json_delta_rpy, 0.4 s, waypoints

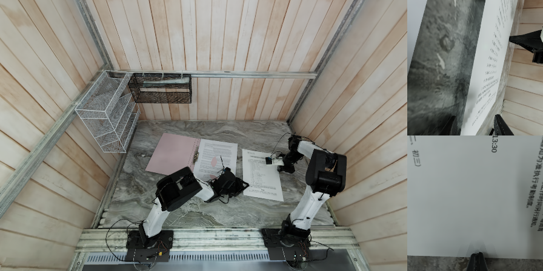R 337 -377 14, 1 12 -99, 99 -13 -1, 0. L 232 -155 26, 25 -85 -47, 14 -45 88, 37. Camera -126 72 876, 65 -1 -76, -1 -100 1

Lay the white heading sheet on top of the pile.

{"right": {"position": {"x": -3.1, "y": 0.6, "z": -10.6}, "rotation": {"roll": -0.4, "pitch": 0.1, "yaw": 0.0}}, "left": {"position": {"x": -0.2, "y": -7.1, "z": 1.0}, "rotation": {"roll": -0.1, "pitch": 0.3, "yaw": 0.7}, "grip": 0.41}}
